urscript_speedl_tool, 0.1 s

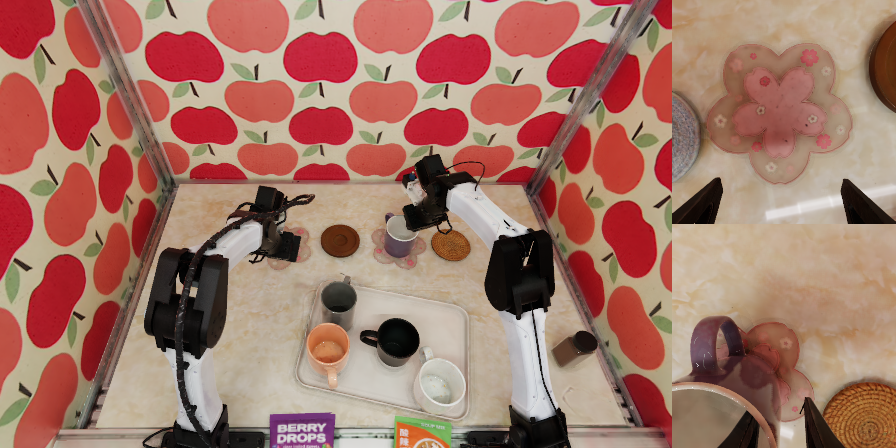R 229 808 655, -13 94 32, 93 1 36, 34. L -131 817 572, 8 91 41, 98 -1 -19, 84. Camera 879, 2 78 63, 100 -2 0

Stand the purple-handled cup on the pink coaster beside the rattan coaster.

speedl(in_tool([0.005, -0.003, -0.030, 0.00, 0.00, 0.00]), a=5) # right
rq_move(159) # right
speedl(in_tool([-0.082, 0.229, -0.161, -0.10, -0.16, 0.27]), a=5) # left
rq_move(55) # left
